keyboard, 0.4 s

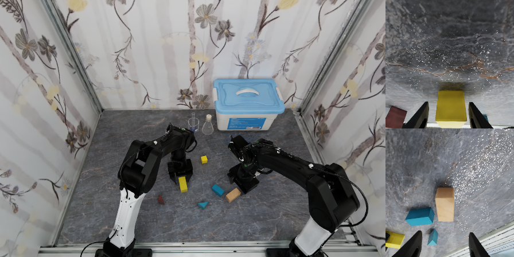R 182 820 365, -14 98 -11, 58 -1 -82, 55. L -48 881 426, 7 94 -34, 98 0 19, 51. Camera 905, 0 77 63, 100 0 0

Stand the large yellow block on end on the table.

R> x1 L> a1 x20
